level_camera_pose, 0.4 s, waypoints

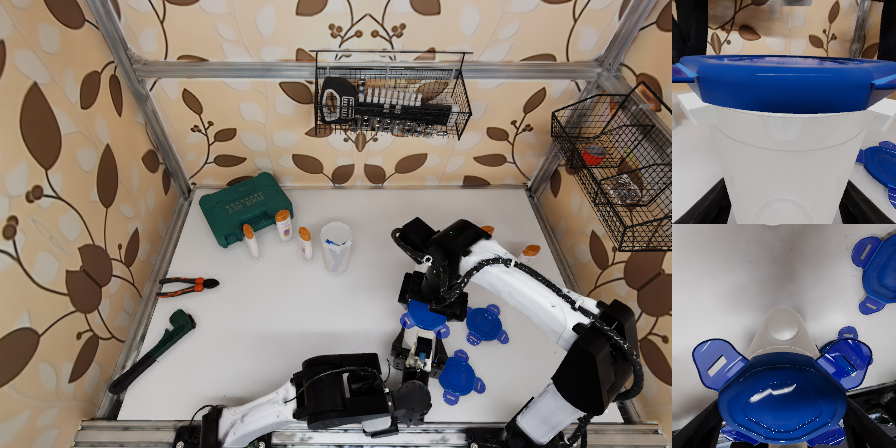R 191 737 352, 0 100 -1, 94 -1 -33, 87. L 189 822 341, 26 -3 97, 97 -3 -26, 73. Camera 887, -1 78 63, 100 1 0
R548684338500600499594499467087 L547706335526497597597497474073

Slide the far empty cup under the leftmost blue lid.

R548687337504600495595495469080 L546711335526502597596504474062
